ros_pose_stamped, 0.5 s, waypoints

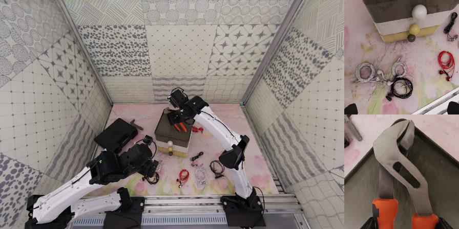R 378 38 257, 43 25 -87, 43 -90 -5, 63. L 145 171 258, 51 -26 -82, -45 -89 0, 93. Camera -101 57 878, 64 0 -77, -1 -100 0
right_pose: {position: {x: 0.3781, y: 0.0379, z: 0.2567}, orientation: {x: -0.945, y: -0.205, z: -0.243, w: 0.080}}
right_gripper: {position: 0.0626}
left_pose: {position: {x: 0.1449, y: 0.1708, z: 0.2579}, orientation: {x: 0.928, y: -0.219, z: 0.292, w: 0.071}}
left_gripper: {position: 0.0930}

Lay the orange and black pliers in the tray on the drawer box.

right_pose: {position: {x: 0.3773, y: 0.0430, z: 0.2619}, orientation: {x: -0.941, y: -0.212, z: -0.247, w: 0.094}}
right_gripper: {position: 0.0245}
left_pose: {position: {x: 0.1449, y: 0.1709, z: 0.2579}, orientation: {x: 0.928, y: -0.219, z: 0.292, w: 0.070}}
